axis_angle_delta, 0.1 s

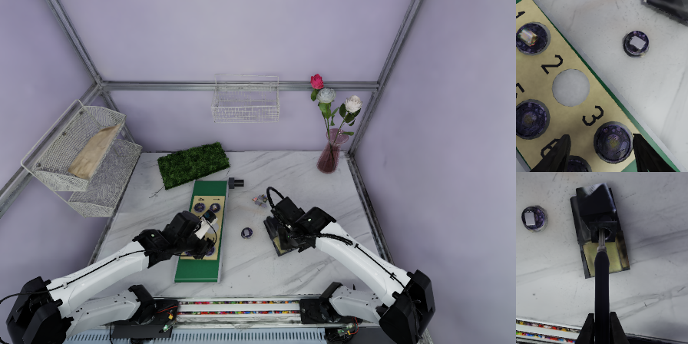R 188 -176 150, 27 4 -96, 17 -99 0, 13. L 213 122 102, 42 -36 -84, -65 -76 -1, 57. Camera -126 -59 897, 63 -1 -77, -1 -100 0

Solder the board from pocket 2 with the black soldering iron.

right position: -0.7 -0.3 1.0; rotation: 0.17 -0.51 -0.84 0.5; gripper: 0.0
left gripper: 5.8
